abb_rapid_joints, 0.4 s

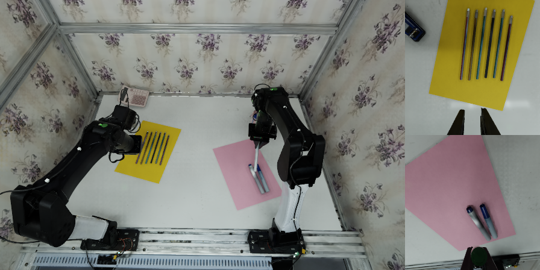R joints 7 118 107 -90 0 16, 342 -253 129, -17 -2 -99, -14 -99 4, 8. L joints -15 81 67 -56 -4 -13, 304 237 154, 36 0 -93, 0 -100 0, 15. Camera -118 -30 868, 57 0 -82, 1 -100 1
T_ROB_R: MoveAbsJ [7.4,117.8,106.8,-90.1,-0.1,16.2], vmax, fine, tool0;
T_ROB_R: g_MoveTo 8.1;
T_ROB_L: MoveAbsJ [-14.6,80.9,67.4,-56.2,-4.2,-13.3], vmax, fine, tool0;
T_ROB_L: g_MoveTo 15.3;

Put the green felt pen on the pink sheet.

T_ROB_R: MoveAbsJ [15.1,122.2,96.7,-88.9,-2.1,5.6], vmax, fine, tool0;
T_ROB_R: g_MoveTo 4.3;
T_ROB_L: g_MoveTo 15.9;
